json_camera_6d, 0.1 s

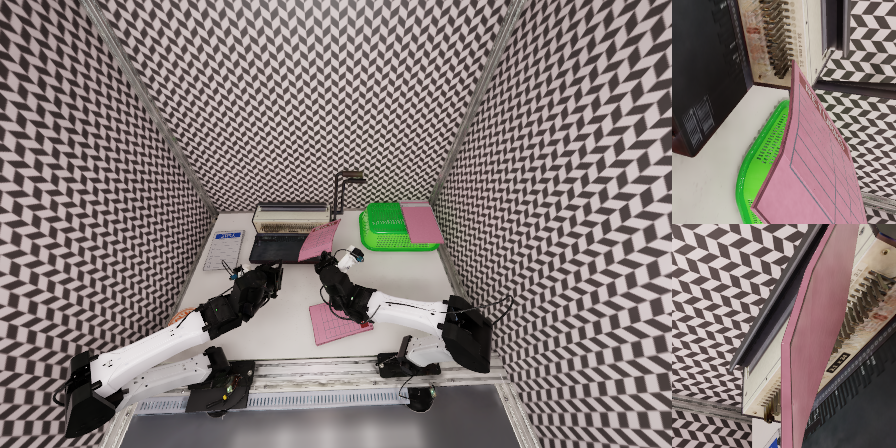R -36 104 765, -27 -58 77, 48 62 63, 2. L -186 139 740, 25 -42 87, 9 -88 -46, 30. Camera 883, 0 -65 -76
{"right": {"position": [-0.036, 0.104, 0.765], "rotation": [0.837, -0.537, -0.108, 0.476, 0.617, 0.627], "gripper": 0.002}, "left": {"position": [-0.186, 0.139, 0.740], "rotation": [-0.963, -0.191, 0.188, 0.086, -0.885, -0.458], "gripper": 0.030}}

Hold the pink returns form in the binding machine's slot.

{"right": {"position": [-0.090, 0.116, 0.770], "rotation": [0.944, -0.260, 0.204, 0.093, 0.801, 0.592], "gripper": 0.000}, "left": {"position": [-0.176, 0.111, 0.712], "rotation": [-0.988, -0.088, 0.129, 0.001, -0.828, -0.560], "gripper": 0.030}}
